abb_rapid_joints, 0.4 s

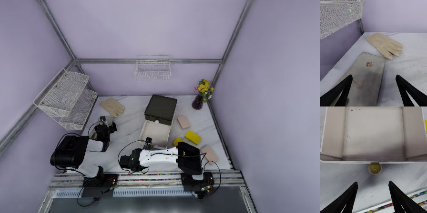R joints 83 108 81 -69 37 101, 138 4 101, 58 -17 -80, -26 -96 2, 66. L joints -2 92 18 51 -20 -1, 372 344 75, 88 31 -37, 28 -95 -11, 95. Camera -122 -59 891, 63 -2 -77, -2 -100 1
T_ROB_R: MoveAbsJ [83.0,108.5,80.9,-69.3,36.8,100.6], vmax, fine, tool0;
T_ROB_R: g_MoveTo 65.7;
T_ROB_L: MoveAbsJ [-2.3,92.5,18.5,50.6,-20.5,-1.4], vmax, fine, tool0;
T_ROB_L: g_MoveTo 94.8;

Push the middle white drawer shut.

T_ROB_R: MoveAbsJ [75.0,108.2,76.6,-58.9,53.2,91.4], vmax, fine, tool0;
T_ROB_R: g_MoveTo 65.5;
